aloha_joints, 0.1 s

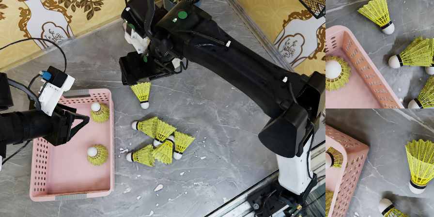R joints 20 123 120 -69 -17 27, 435 -89 170, 19 36 -91, -3 -93 -37, 77. L joints -15 114 107 -63 37 33, 405 87 193, 9 -64 -76, -83 -47 29, 45. Camera 159 -3 745, 28 -16 -95, -49 -87 0
[-0.268, 1.998, 1.863, -1.103, 0.639, 0.576, 0.49, 0.352, 2.147, 2.103, -1.213, -0.298, 0.468, 0.84]

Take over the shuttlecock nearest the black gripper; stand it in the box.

[-0.268, 1.998, 1.863, -1.103, 0.641, 0.576, 0.50, 0.330, 2.245, 2.246, -1.372, -0.267, 0.518, 0.91]
